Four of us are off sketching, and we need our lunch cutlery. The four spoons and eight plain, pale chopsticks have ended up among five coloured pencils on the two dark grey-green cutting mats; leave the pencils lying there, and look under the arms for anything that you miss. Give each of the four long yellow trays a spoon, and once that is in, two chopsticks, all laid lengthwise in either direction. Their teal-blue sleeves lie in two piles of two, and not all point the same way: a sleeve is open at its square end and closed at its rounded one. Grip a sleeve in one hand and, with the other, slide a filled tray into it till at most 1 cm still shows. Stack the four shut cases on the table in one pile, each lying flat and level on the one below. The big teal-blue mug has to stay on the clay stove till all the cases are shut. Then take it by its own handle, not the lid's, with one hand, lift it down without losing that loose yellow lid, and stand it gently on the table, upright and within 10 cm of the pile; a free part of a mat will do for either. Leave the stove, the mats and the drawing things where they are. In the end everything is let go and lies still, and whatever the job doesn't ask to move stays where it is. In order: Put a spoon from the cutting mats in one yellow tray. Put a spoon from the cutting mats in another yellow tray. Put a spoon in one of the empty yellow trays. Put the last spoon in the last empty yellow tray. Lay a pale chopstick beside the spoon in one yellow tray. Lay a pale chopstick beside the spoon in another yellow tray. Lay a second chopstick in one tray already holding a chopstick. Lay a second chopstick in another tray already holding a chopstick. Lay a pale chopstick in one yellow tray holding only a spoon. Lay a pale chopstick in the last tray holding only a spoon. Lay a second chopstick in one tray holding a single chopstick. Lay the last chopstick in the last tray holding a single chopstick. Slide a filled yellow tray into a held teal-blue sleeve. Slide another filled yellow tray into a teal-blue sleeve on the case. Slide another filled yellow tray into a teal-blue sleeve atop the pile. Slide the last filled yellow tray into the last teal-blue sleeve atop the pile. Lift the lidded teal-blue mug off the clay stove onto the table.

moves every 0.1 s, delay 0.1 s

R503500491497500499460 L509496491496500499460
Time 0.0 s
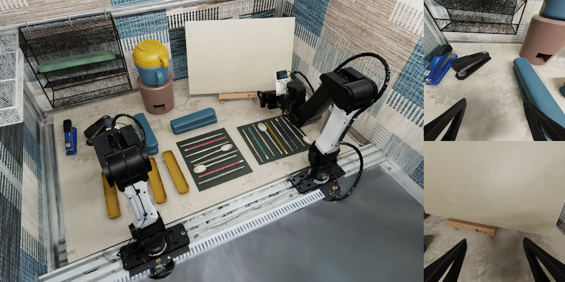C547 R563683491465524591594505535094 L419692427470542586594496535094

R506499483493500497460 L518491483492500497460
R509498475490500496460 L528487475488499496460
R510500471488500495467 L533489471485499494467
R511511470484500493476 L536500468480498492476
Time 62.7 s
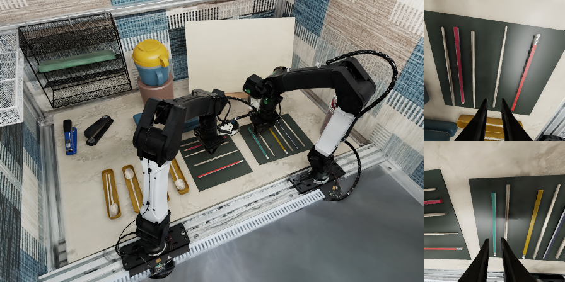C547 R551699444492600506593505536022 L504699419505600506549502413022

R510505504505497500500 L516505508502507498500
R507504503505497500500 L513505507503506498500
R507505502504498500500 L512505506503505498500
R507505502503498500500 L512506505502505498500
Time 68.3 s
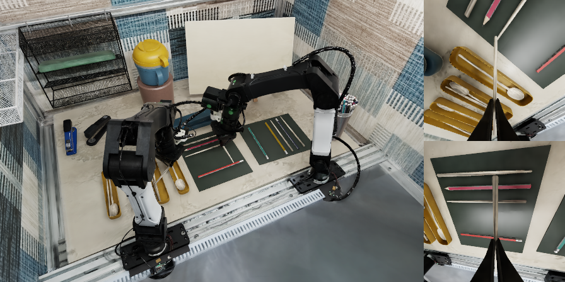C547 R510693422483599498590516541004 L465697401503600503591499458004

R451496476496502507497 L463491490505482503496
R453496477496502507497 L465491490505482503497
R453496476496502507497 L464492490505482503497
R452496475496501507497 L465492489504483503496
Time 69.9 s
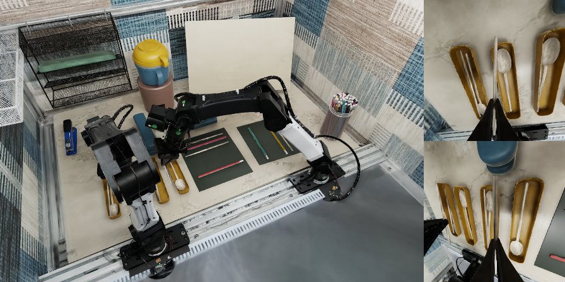C547 R461694400462592491584538539004 L427697386497600507598501522004

R481511483497500502497 L475499493503490503497
R482509485497500503497 L479500495502492502497
R486510486497500502497 L484501497502494502497
R489510487498500502497 L487503498502495502497
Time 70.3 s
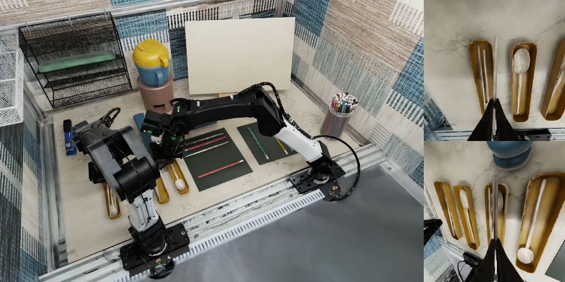C547 R458697398463592491584538538004 L422698383496600507595502530004

R488510488498500503497 L489503499502496503497
R488510489498499503497 L490504498502496502497
R489511489498499503497 L490504497502496502497
R491514489 L489504497502496502497
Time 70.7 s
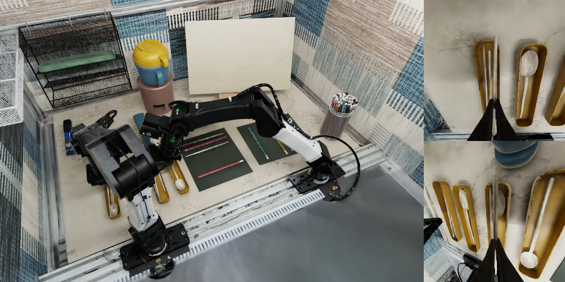C547 R456699398461592491584540538004 L420700383496600508594502533004

R492514489 L491502498502496502497
R494513489 L493500499502497502497
R495512489 L495498500502498502497
R496510489 L495498499
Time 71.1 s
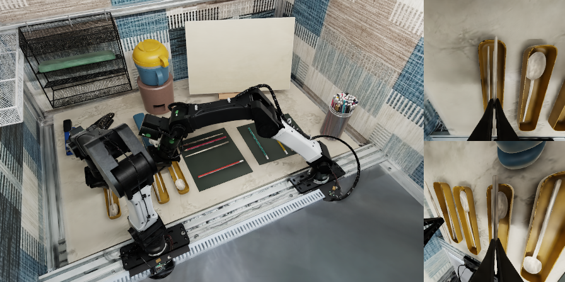C547 R455700398460591491583540538004 L419701383495600508594502535004

R496510489 L496497499
R497510489 L496497498
R497509490 L497497498
R498505493 L498497499
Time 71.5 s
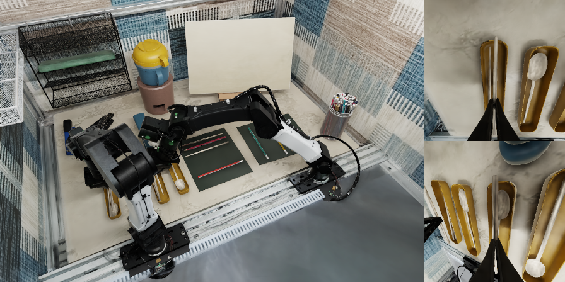C547 R455702396460591490583540539004 L418702382495600509593502536004

R499501497 L498497500
R499498501 L498497500
R499498502 L499497500
R500498502 L499498500
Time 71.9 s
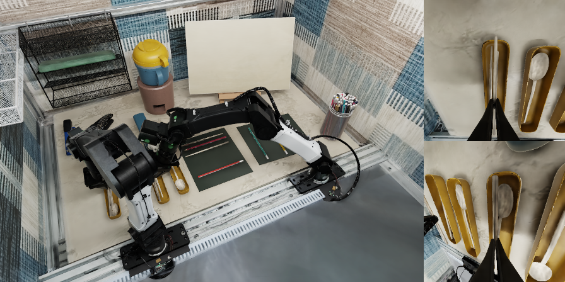C547 R454703395460591489583541538004 L418701382494599509593502536004

R500498502
R500498502
R500498502
R501502500 L502508498497500498497
R501505499500500499497 L504516496494501495496
R502509499500500498497 L505519495493501494496
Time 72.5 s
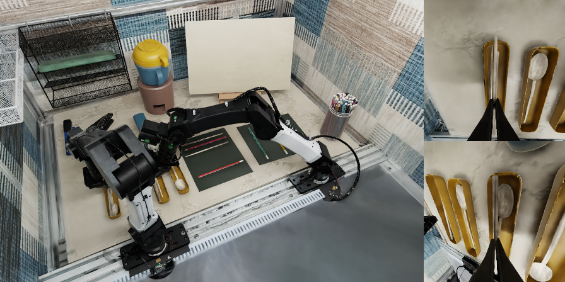C547 R454703395460591489583541538004 L418701382494599509593502536004

R502511499 L505521495493501493496
R502511499500500497497 L504514496495501496497
R502511499 L502509498496501497496
R501509499500500498514 L502506498497501498514
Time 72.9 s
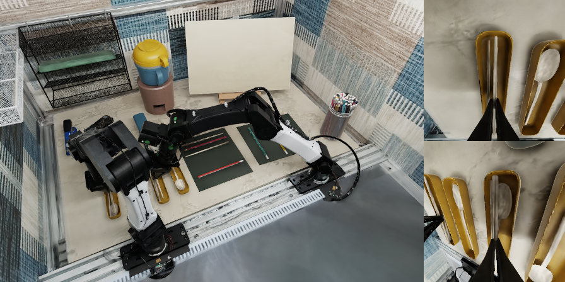C547 R455704395461591489583540538004 L419705381499600505593500536004

R501504499500500499509 L502506499497501498508
R500500499500500499506 L501505499498501499506
L501505499
L501504499
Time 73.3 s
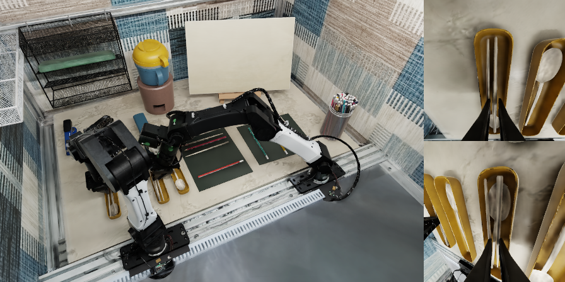C547 R455706395462592489584539538013 L419706381500600504593499536013

L501503499
hold
R500484499500500502500 L500487499502500503500
R500468499500500504500 L500473500505500506500
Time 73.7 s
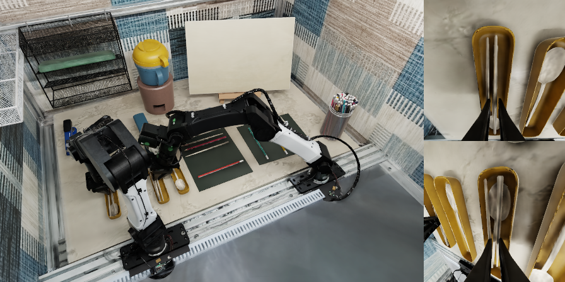C547 R455706395463592489584538538013 L419707381500600503593499536013

R505455502500500505500 L508464505507504507500
R509442505500500506500 L516459511508509508500
R521444511501500506510 L526469517506513505510
R532451518502500505510 L530479519504515503510
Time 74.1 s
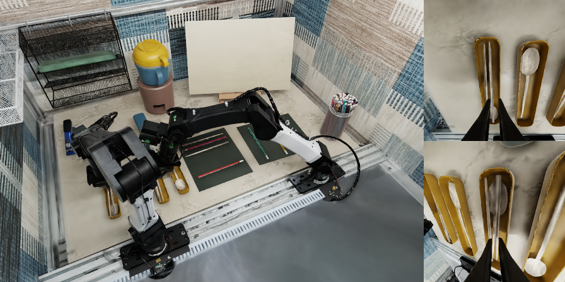C547 R457699395463592489584539538016 L423698383493599510596504528016

R529467517502500503506 L521486514502511502506
R527478520503500502500 L518489513502509502500
R528485523503500502500 L518488514502509502500
R532488523503500501500 L518488515503509502500
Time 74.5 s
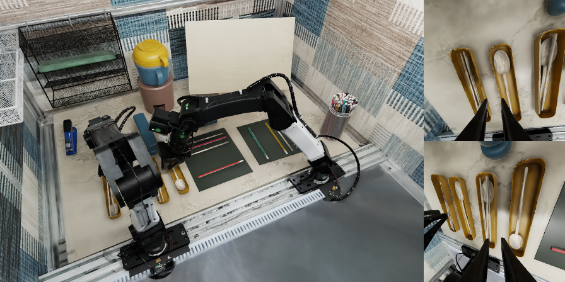C547 R468695398466593489585536538022 L431697387495599510599504514022

R533482525504500502500 L519487517503510502500
R531477526504500504500 L518488516503509502500
R535479526505500503500 L519488518503509502500
R525482520504499504500 L513490513503506501500
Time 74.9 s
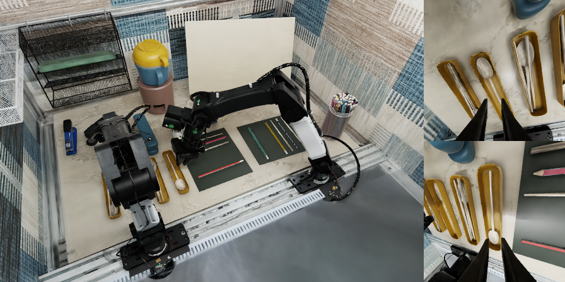C547 R481694404469595491587532537022 L438696392496599511600504500022

R526484521505499503500 L513491513503505501500
R529487522505499502500 L515492514502506501500
R539489526505499501500 L520492518502509501500
R529487523505500502500 L515492516502506500500
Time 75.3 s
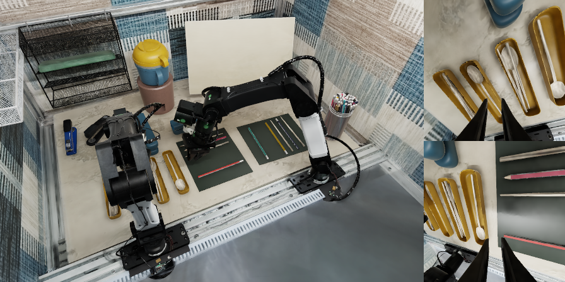C547 R490694409472596492588529537022 L444695395496599512599505489022

R529486523506500502500 L515493515502506500500
R531488522506499501500 L517493516501507500500
R541492524506499499500 L523493519501510500500
R533491520505499500500 L517493515502507500500
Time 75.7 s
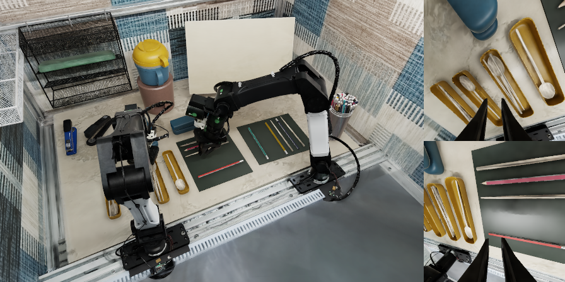C547 R499693414473596494589527537022 L449695399498599511598505479022

R534491523505500500500 L517494514502507500500
R537492522505499499500 L519494516502509500500
R544494524506499498500 L524493520501512500500
R535493520505499499500 L518493517502509500500
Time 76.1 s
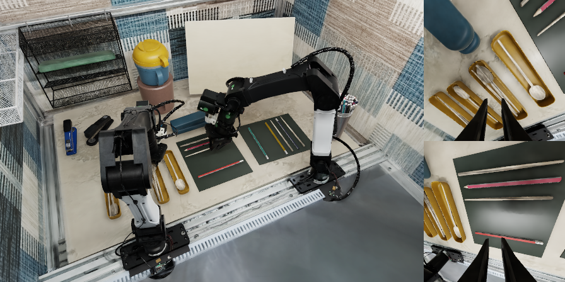C547 R509693420475597497590524537022 L456695403499599511595504468022

R535493519506499499500 L518493516502509500500
R538495520505498498500 L520494516502510500500
R546497522505498496500 L525494520501513500500
R537495519505499498500 L519494516501510500500
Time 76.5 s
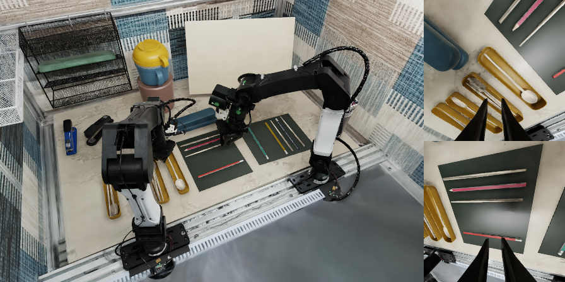C547 R519692426477597499591522536022 L462695407500599511591504458022

R537495517505498497500 L518493516501510500500
R540497517505498497500 L520493515501511500500
R547498520505498496500 L525494518501513500500
R539497517505499497500 L520495514501510500500
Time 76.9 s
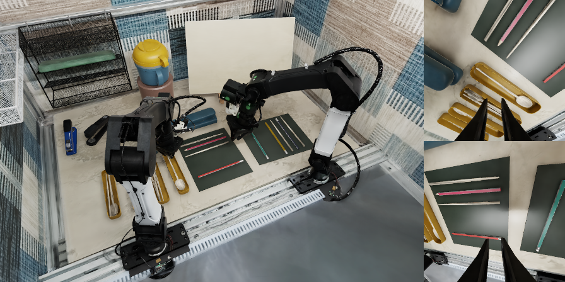C547 R529692432479598502592519536022 L469694412501599511585505448022

R538497516505498496500 L520495514501511500500
R540498516505497496500 L522494515501512500500
R545500518505497495500 L526494519501514499500
R550499521505498495500 L530494520500516499500
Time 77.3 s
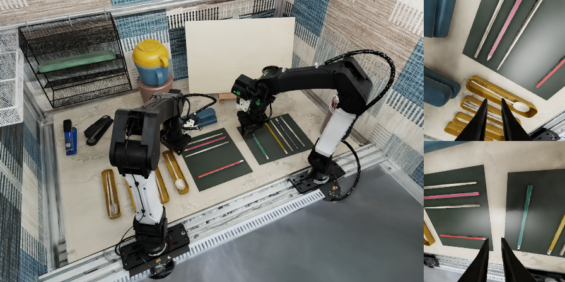C547 R540692438482598504593515535022 L475694417502599511578505437022

R549499519505497495500 L531495520500517499500
R543500515504496495500 L529495517500515499500
R543501514504496495500 L531497517500516499500
R544503514504496495500 L533498518499517499500
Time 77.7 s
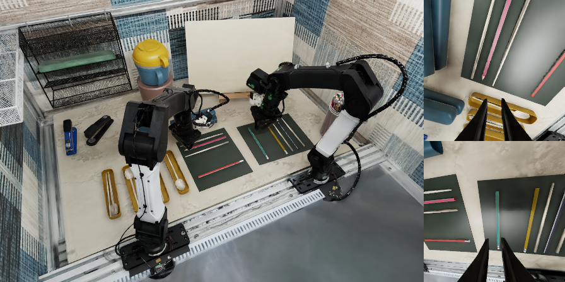C547 R551692445486599507593511534022 L484694423503599510567505426022

R539503511504496495500 L529498515499515498500
R539505511504496495500 L529502514499515498500
R538508511504496495500 L527504512498515498500
R533508509503496496500 L525504511499513498500
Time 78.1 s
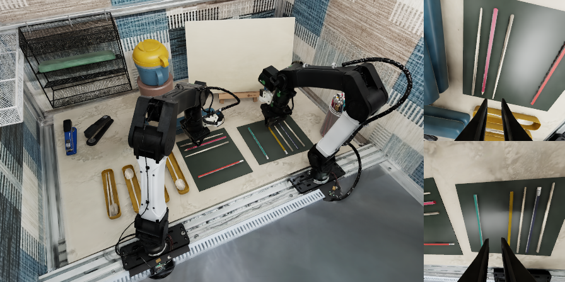C547 R563694449490599508594507534022 L492696428504600509555505416022

R529511509504496496500 L523508510499511498500
R521511508504495498500 L519509507499509498500
R519513507504496498500 L518509508500508497500
R515509506504497499500 L515506507500506497500
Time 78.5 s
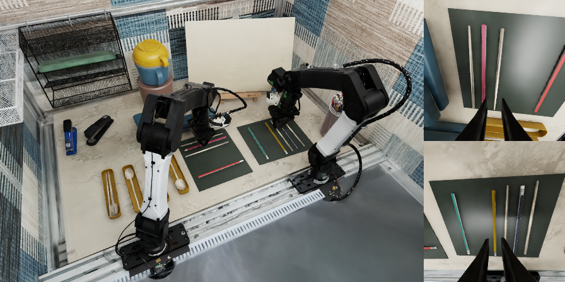C547 R570698452493599509594504535022 L496700431504600506546504411022

R510510504504497499500 L513504506501504496500
R507511503503498499500 L511503506501503496500
R507512501503499499500 L510504505501502496500
R507511502 L509506504501502497500
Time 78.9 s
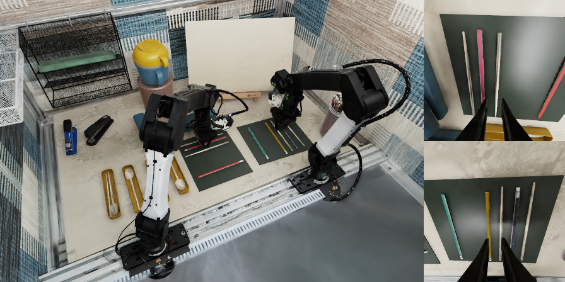C547 R571700453493599510593503536022 L497702432504600507543504410022

R507511501 L509507503500501497500
R507511502 L509508501500501497500
R507511501 L508509500499501497500
R507508500 L507507498499501498500
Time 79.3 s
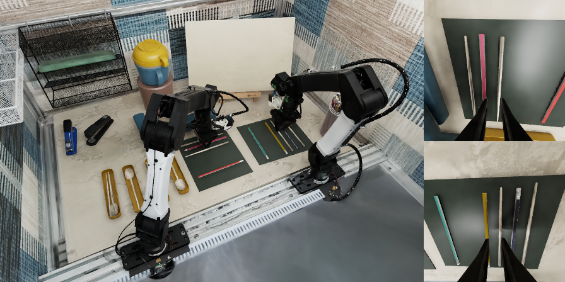C547 R572703453493599511593503536022 L498704433505600508543505410022

R506505500 L507505498499501498500
R506503500 L507504497499501498500
R506503499 L506503498
R506503498 L505503497
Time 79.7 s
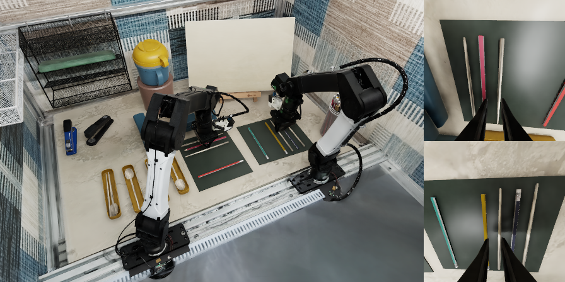C547 R572704453492599512593503536022 L499704433505600508543505410022

R506503498 L505503497
R505502498 L505503497
R503500500 L504502498
R501498501 L503501499
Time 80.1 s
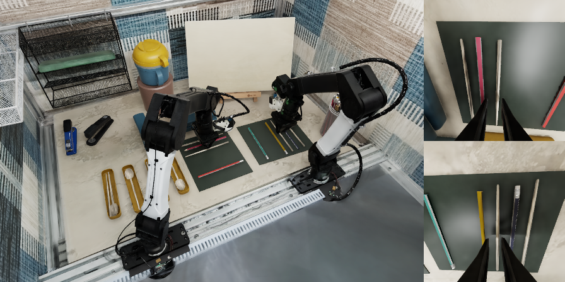C547 R573705453494599511593502536022 L500705432506600507542504409022

R500498501
R500498501
hold
hold
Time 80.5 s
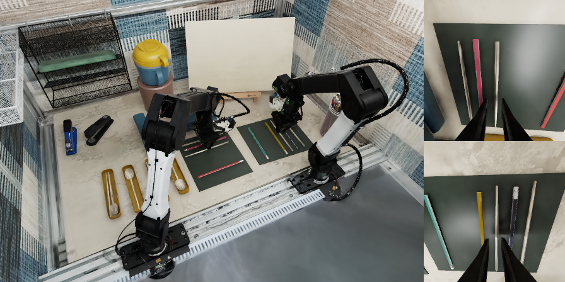C547 R573705453493599512593502537022 L500705432507600507542503409022

hold
R501506497497499498500 L499506500498500500500
R503512496494499497500 L498512499496500501500
R503515495493499496500 L498514498496500501500
R503516494492499496500 L497511499497500501500
R502512495494500497500 L498505500498500501500
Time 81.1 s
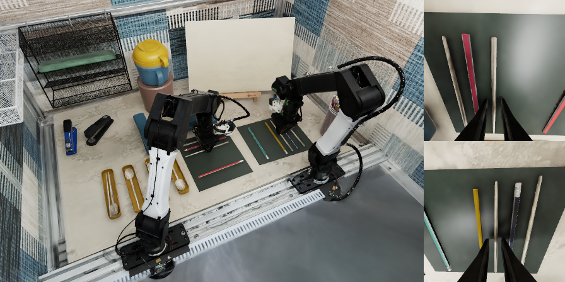C547 R574708452496600507593501537022 L500709431506600503542500409022

R502510495495500497500 L498506500
R502509496495500498500 L498507500
R502508496496500498500 L497508499
R501507497496500498478 L497509499498500501478
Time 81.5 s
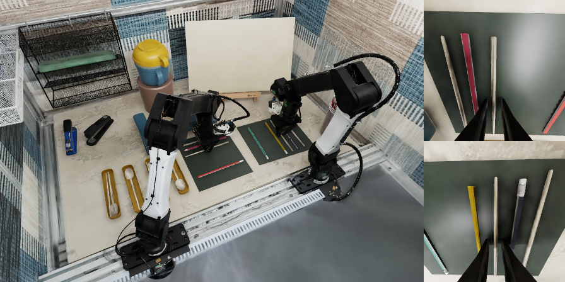C547 R574709452497600506593501537022 L500709431506600503542500409022

R501507497496500498478 L497508499498500501478
R501507496496500499492 L497508498497500501492
R500507495496500499500 L497508498497500501500
R500507495496500499500 L497508498497500501500
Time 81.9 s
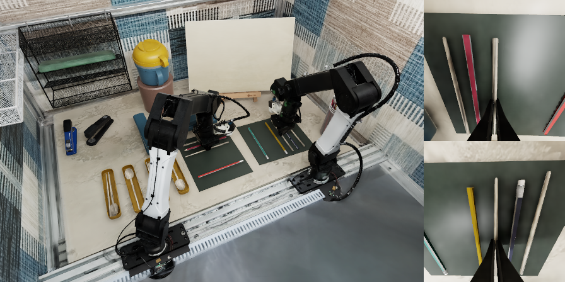C547 R575709452498600506593500537004 L500709431506600503542500409004

R500507495496500499500 L497508498
R500490495496500499497 L497494498
R499474495496500499497 L497479498
R487462490496499500497 L490466492498495501497
R474455487 L483456487499490500497
R465465479497500502497 L474459479500483500497
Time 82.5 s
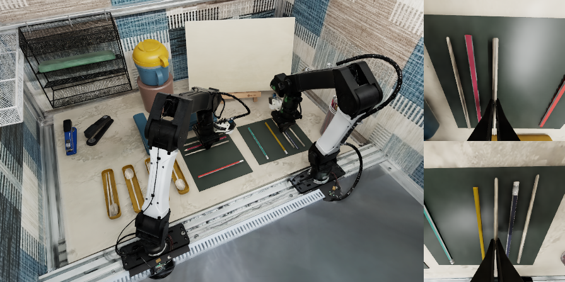C547 R571700452497600506592500539004 L499706430504600500543498410004

R463477473495501501497 L469461476502479500497
R475489477494504500497 L472471480502481500497
R473492479495504501497 L472480481502480500497
R467494481496505502497 L472486481503479500497
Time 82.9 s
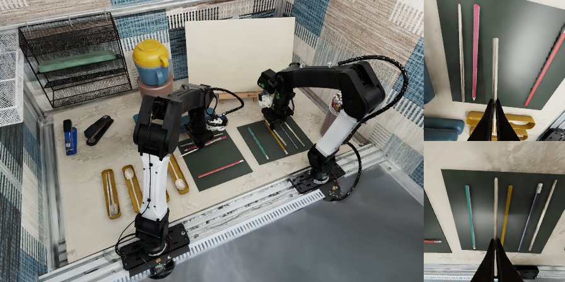C547 R563695447496600505591501542004 L493698424505600501556498417004

R468495483496503502497 L475488484503481500497
R464496483496504502497 L475485488505481500497
R463497483496504502497 L475486490507480500497
R463497483497503502497 L475488489506481500497
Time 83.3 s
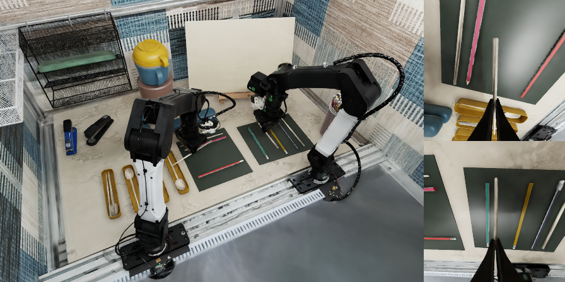C547 R552694441495600504591503542004 L486698416504600500570497429004

R461497482497503503497 L474488489506481501497
R459497483497504503497 L474488492506481501497
R455497482497504504497 L474490490506481501497
R452498481497503504497 L472490489505481501497
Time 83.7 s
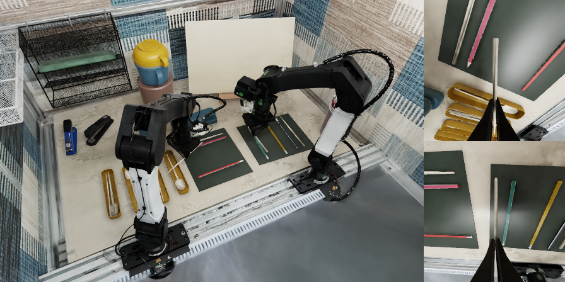C547 R541694435493600502590506543004 L479697411505600502581497442004

R452498480497503504497 L472490490506481502497
R451498480497503504497 L472490490506481502497
R463498485498504503497 L479490494505485502497
R464498485498504503497 L478491494505485502497
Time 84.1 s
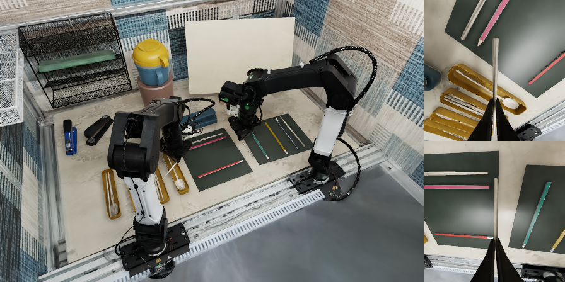C547 R527693430489599501590509543004 L473697406504600504589498455004

R463499483498503502497 L476492493505485502497
R455499480497502502497 L472492489505483502497
R465500483498502502497 L477491493505486503497
R466500483498502502497 L478491494505486503497
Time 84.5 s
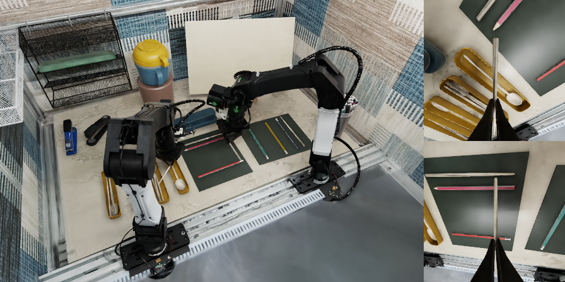C547 R516693425487599500589512543004 L467697403504600505595498467004

R464500482498502502497 L476493493504485503497
R455499479497501502497 L471493489504483503497
R466501482497501501497 L476492493504486503497
R468502481497502500497 L477492493505486503497
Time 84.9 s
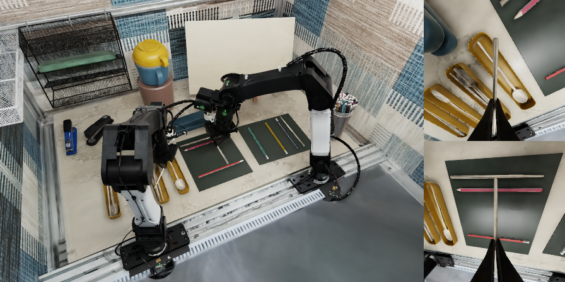C547 R505692421483599500589515544004 L461697400503600506598499480004

R468502480497502500497 L476493492504485503497
R459501476 L472494489504483503497
R469503479498501500497 L477493493504486503497
R470504480498501500497 L476493492504486503497
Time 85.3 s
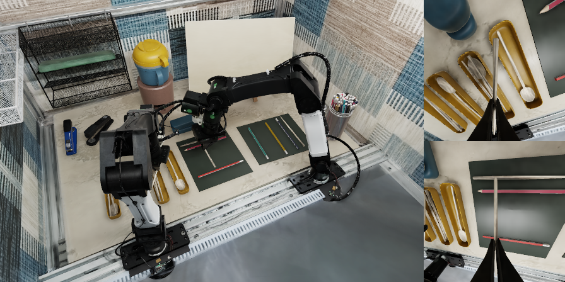C547 R494691416480598499588518544004 L456697397502600507600499493004

R470505480 L473494491504484503497
R464504480498501500497 L471495489503483503497
R461507476498500500497 L469495488504481503497
R464510476498500500497 L469495488504481503497
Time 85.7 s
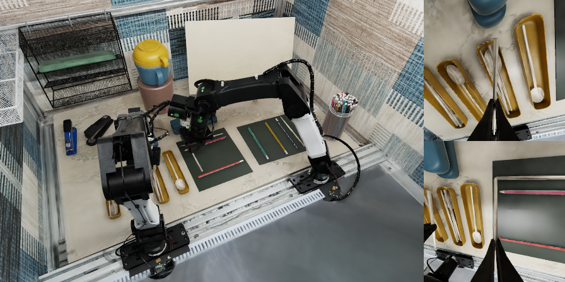C547 R483691412478598498588520544004 L449697394500600508600499508004

R469510479 L471495489504483503497
R475514481 L473496490504483503497
R480516483498501497497 L475498491503485503497
R484517484498501498497 L477499491503486503497
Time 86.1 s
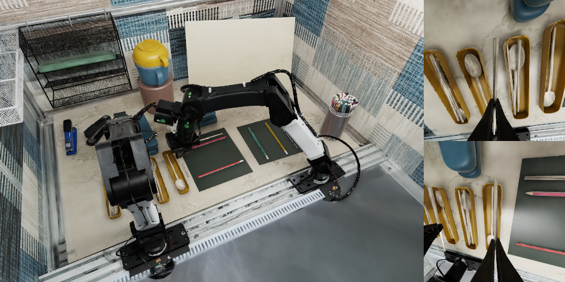C547 R473693407476597498587523544004 L441698390499600509597499524004

R488516486498501497497 L481497494503488503497
R492517488 L485499496503491503497
R493517490 L488500497503493503497
R496518490 L489502497503494503497
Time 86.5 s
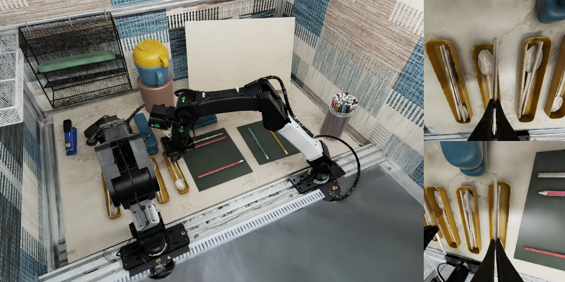C547 R471696406477597497588521543004 L438699389498600509595499532004

R495518490 L490502498503494503497
R494519490 L489501499503494503497
R494520489499500499497 L489501499503494503497
R495520489 L490501498502494503497
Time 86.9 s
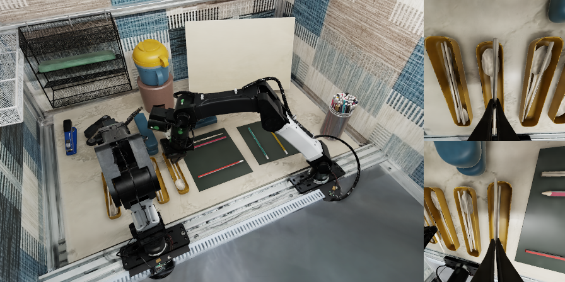C547 R470697406477597497588522543004 L436701388497599510594499535004

R496518490 L492500498502495502497
R498517491 L493499499502496502497
R499516491 L494498499502497502497
R500516491 L495498499501497502497
